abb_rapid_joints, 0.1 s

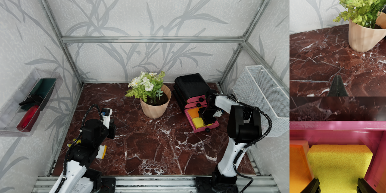R joints -4 113 77 -52 -1 71, 364 -326 35, 4 3 -100, -97 -25 -4, 54. L joints -15 36 28 -17 2 0, 264 224 208, 86 -27 -43, -30 -95 1, 0. Camera -131 57 882, 64 0 -77, 0 -100 0
T_ROB_R: MoveAbsJ [-3.9,113.3,76.5,-51.8,-1.3,70.8], vmax, fine, tool0;
T_ROB_R: g_MoveTo 53.6;
T_ROB_L: MoveAbsJ [-15.2,36.4,28.0,-17.3,1.6,0.0], vmax, fine, tool0;
T_ROB_L: g_MoveTo 0.0;

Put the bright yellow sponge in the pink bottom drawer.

T_ROB_R: MoveAbsJ [-3.6,113.4,76.5,-51.7,-1.0,71.2], vmax, fine, tool0;
T_ROB_R: g_MoveTo 50.1;
